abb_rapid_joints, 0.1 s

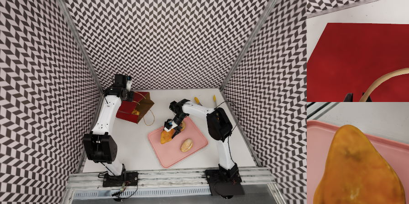R joints 33 125 96 -73 -47 -107, 246 4 82, -53 52 -67, 71 70 -2, 68. L joints -6 94 95 -51 2 9, 439 259 263, 63 -9 -77, -23 -97 -8, 8. Camera -112 116 881, 62 -2 -78, -3 -100 0
T_ROB_R: MoveAbsJ [33.5,125.5,95.6,-72.6,-46.7,-106.6], vmax, fine, tool0;
T_ROB_R: g_MoveTo 68.1;
T_ROB_L: MoveAbsJ [-5.7,94.4,95.3,-51.0,1.7,9.0], vmax, fine, tool0;
T_ROB_L: g_MoveTo 8.0;

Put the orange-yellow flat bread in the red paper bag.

T_ROB_R: MoveAbsJ [33.5,122.3,96.9,-76.8,-46.4,-106.4], vmax, fine, tool0;
T_ROB_R: g_MoveTo 64.2;
T_ROB_L: g_MoveTo 7.4;
